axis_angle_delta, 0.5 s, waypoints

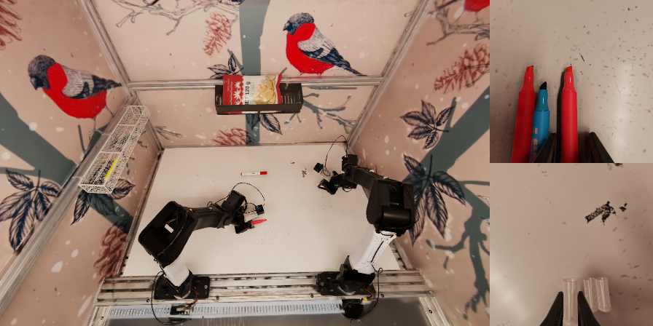R 418 -315 44, 37 36 -86, 75 -65 5, 14. L 244 40 15, 13 -56 -82, -98 -22 0, 30. Camera -116 63 881, 64 0 -77, -2 -100 -1

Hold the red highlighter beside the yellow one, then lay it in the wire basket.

right position: 0.3 -0.1 0.3; rotation: -0.43 -0.90 0.03 0.6; gripper: 0.0
left position: 0.0 0.0 -0.1; rotation: 0.49 0.87 -0.08 0.2; gripper: 3.0
